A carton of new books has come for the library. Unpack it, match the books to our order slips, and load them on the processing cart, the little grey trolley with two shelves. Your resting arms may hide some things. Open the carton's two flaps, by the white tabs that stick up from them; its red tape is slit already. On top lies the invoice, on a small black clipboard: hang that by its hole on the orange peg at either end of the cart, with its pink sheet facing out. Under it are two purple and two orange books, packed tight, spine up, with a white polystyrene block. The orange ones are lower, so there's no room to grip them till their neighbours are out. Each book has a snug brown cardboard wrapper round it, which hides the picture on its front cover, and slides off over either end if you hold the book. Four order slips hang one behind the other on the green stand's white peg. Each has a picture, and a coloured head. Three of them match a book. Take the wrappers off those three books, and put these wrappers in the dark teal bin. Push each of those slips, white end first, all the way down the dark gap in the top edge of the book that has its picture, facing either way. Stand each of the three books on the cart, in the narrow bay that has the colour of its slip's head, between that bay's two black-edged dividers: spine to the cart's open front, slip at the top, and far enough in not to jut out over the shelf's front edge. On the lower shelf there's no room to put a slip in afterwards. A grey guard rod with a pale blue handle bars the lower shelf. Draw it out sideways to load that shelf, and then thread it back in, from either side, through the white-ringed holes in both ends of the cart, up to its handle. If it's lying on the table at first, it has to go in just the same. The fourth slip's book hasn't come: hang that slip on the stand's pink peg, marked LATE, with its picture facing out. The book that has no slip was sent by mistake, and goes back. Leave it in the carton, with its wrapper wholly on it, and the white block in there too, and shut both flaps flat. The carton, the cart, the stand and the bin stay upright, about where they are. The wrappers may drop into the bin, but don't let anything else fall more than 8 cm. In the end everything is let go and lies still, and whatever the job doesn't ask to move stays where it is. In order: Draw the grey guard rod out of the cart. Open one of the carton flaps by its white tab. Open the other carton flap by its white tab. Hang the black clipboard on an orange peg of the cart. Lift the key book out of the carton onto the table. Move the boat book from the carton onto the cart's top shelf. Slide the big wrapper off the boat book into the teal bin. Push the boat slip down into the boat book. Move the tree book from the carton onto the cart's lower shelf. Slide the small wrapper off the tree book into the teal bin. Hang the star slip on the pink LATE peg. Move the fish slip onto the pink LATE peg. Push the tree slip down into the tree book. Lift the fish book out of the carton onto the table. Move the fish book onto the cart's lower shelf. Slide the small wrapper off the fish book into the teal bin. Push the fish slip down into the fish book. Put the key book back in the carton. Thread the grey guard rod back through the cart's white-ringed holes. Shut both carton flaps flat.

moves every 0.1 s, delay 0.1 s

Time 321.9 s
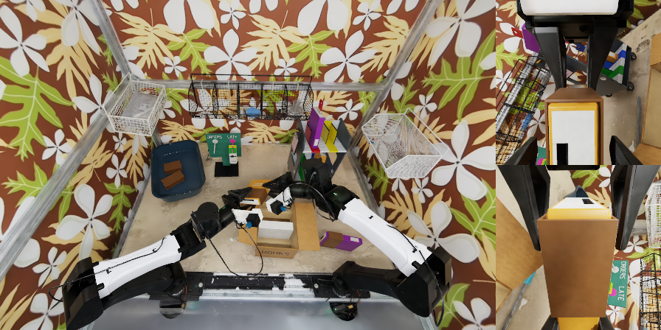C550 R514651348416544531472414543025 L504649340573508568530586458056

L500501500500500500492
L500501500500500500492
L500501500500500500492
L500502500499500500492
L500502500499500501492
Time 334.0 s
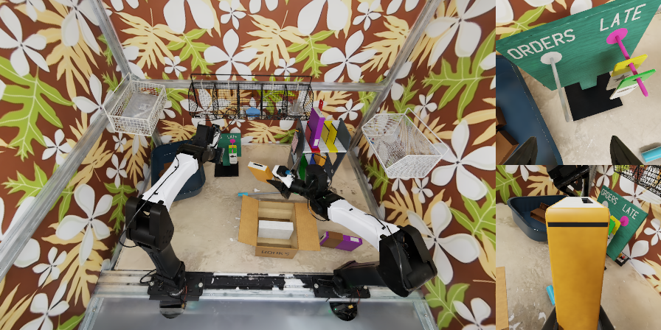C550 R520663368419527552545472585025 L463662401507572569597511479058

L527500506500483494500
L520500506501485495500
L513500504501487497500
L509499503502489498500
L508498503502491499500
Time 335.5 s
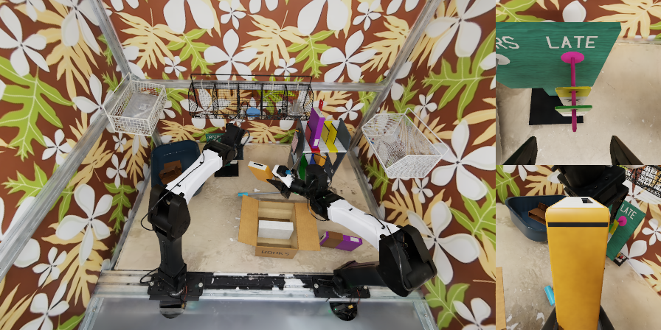C550 R520663369419527552545472584025 L481664404500571570600497503058

L498497500501498503500
L498497500
hold
hold
hold
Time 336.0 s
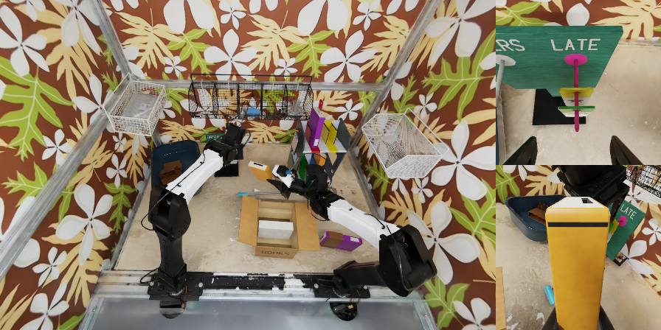C550 R520663369419527552545471584025 L481663404497571571600499505058

hold
hold
hold
L503506508
L504511513
L504513514
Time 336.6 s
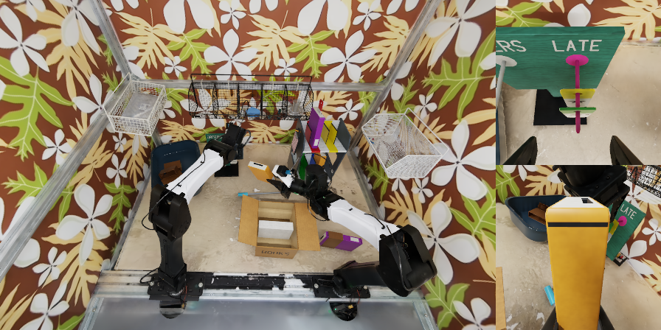C550 R520663369419527552545471584025 L481663405497571571600499505058

L502513514
L502507514
L502503514504500498500
L501499512504500498500
L499500511503500499500
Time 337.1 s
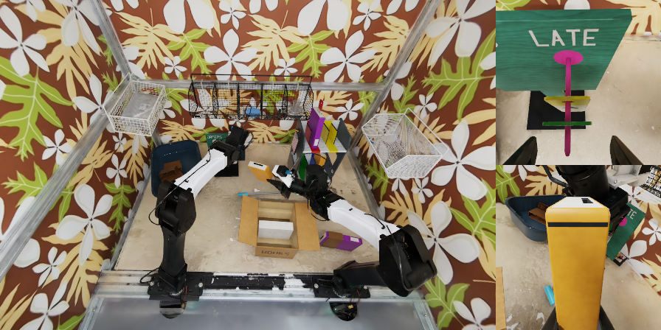C550 R520663369419527552545471584025 L483669408496572569600501505058

L498501511
L497503512
L497504512
L496503511
L497500509
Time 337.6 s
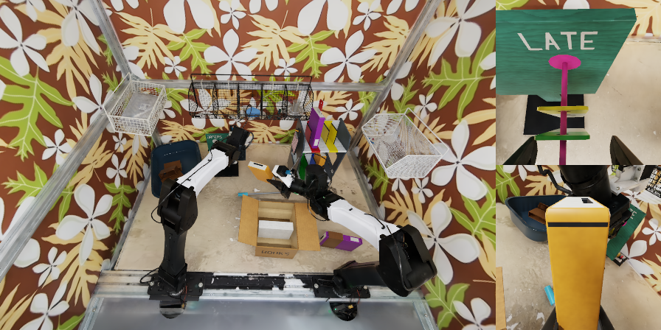C550 R520663369419527552545472584025 L483672410496572569600501505058

L497498508
L497497507
L497497506
L497498506
L498498506
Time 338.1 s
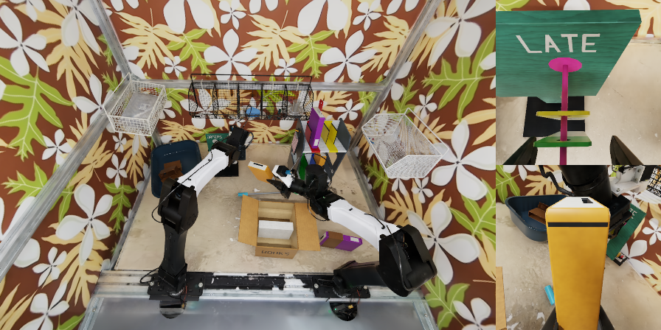C550 R520663369419527552545472585025 L483672411496571570600501506058

L498498505
L500500503
hold
L502501500
L501501499
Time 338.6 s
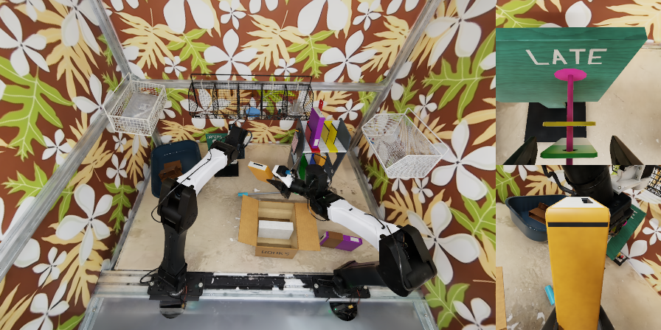C550 R520663369419527552545472585025 L482671413496570571600500506058

hold
hold
hold
hold
L500501499499500500495
L500501499499500500495
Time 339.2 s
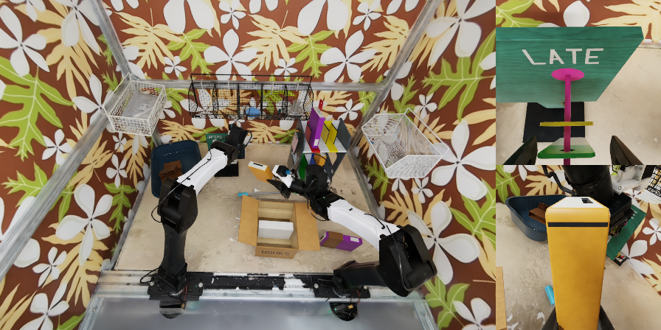C550 R520663369419527552545472585025 L482671413497570571600500505057

L500501499499500500492
L500501499500500500492
L499501499500500500492
L499501499500500500492
L499501499500500500492
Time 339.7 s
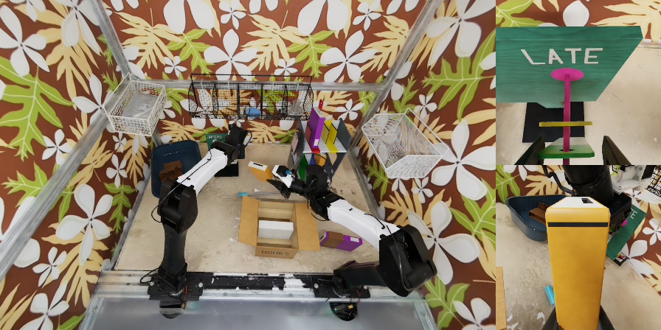C550 R520663369419527552545472585025 L482671413497570571600499505044

L500501499500500500492
L501501499500500500492
L502501498500501500492
L502501498500501500492
L502501498500501500495
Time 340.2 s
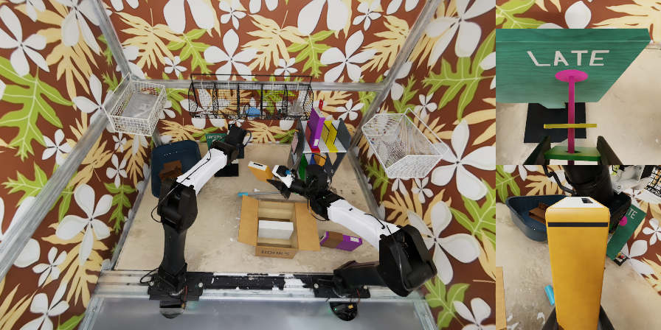C550 R520663369419527552545472585025 L481671413496570571600500506036

L502500498499501500506
L501500498
L500500498
hold
L500500498
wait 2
L500498494
L500496491
L500496483499499500500
L500496477
L502498468500499499500
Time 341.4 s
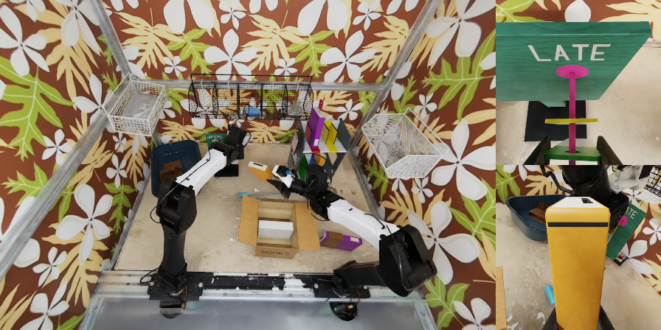C550 R520663369419527552545472585025 L481671412497570571600499505036

L504498464500500499500
L504484468502504495500
L504463478506507491500
L503445486509509487500
L501451493509506489500
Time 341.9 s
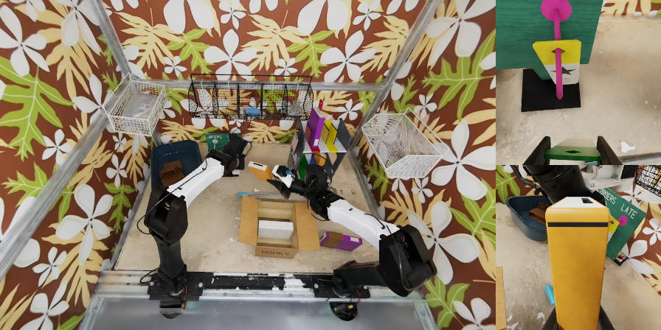C550 R520663369419527552545472585025 L484670397505573568600497497036

L498455493508507491500
L498460491506508492500
L498455488507510491500
L497459491507508493500
L498454490508509492500
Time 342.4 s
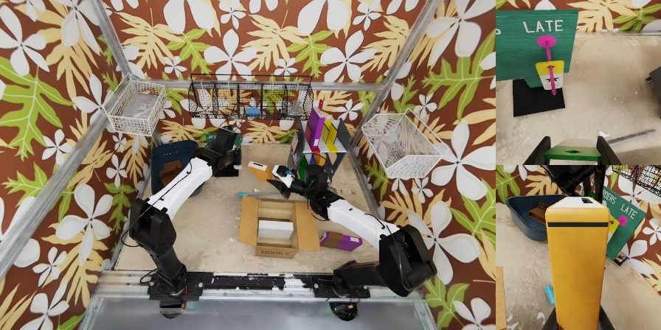C550 R520663369419527552545472585025 L484656393521568570598485485036

L499453489509510492500
L499447487510511491500
L499450491510508493500
R491503506 L499446489511509492500
R481505513 L500445486512511492500
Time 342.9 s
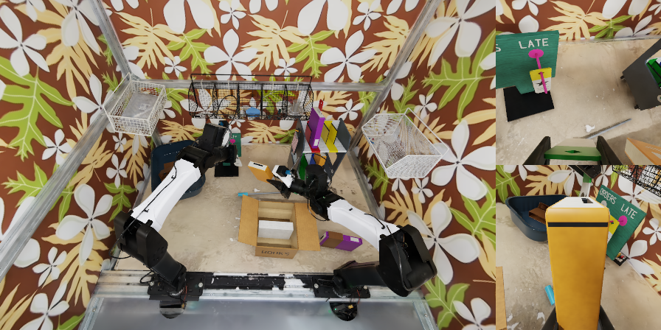C550 R520663369419527552545472585025 L484644387535563570594478473036

R474505519 L498444483512512492500
R479494517504501502490 L498452488511509494500
R480484518506502504490 L501453487511509494500
R481481519507503505490 L502460486511509494500
R478483520506502504490 L501463486510509495500
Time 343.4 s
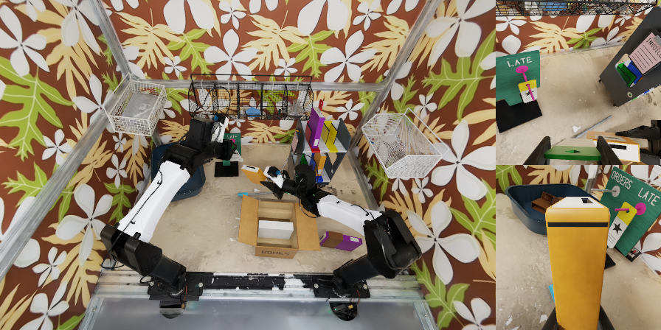C550 R513671372419532549543474587025 L484632381548555568588474459036

R479487517505502504490 L500464487510507495500
R483487515504502504490 L500467489510506495500
R489484512505502504490 L500472494509504496500
R493481509505502504490 L499479498508502497500
R495480508505502504490 L500486501507500498500
